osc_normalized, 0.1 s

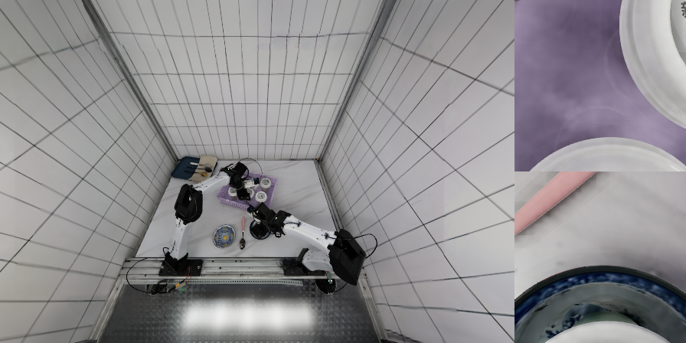R 183 -87 86, 28 32 -91, 76 -65 0, 86. L 395 -13 66, 6 -41 -91, -98 -20 2, 83. Camera -127 -78 901, 64 0 -77, 0 -100 0

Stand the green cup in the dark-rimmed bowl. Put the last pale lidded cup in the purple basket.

[0.000, -0.002, 0.022, 0.007, 0.000, 0.000, -0.87, -0.003, 0.001, 0.018, 0.000, 0.000, 0.000, -0.81]
